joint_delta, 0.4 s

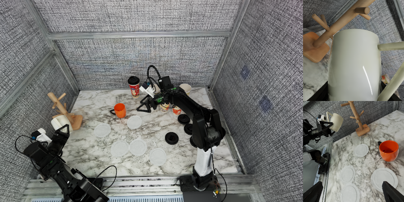R joints 22 105 89 -35 -60 -19, 349 -3 253, -4 92 -39, 89 -14 -43, 93. L joints 57 35 13 4 54 -40, 233 409 196, 98 1 -18, 15 -59 80, 72. Camera -170 -67 874, 66 0 -75, -2 -100 -2

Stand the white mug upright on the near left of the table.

R533513535468395508501 L411367470427537471460
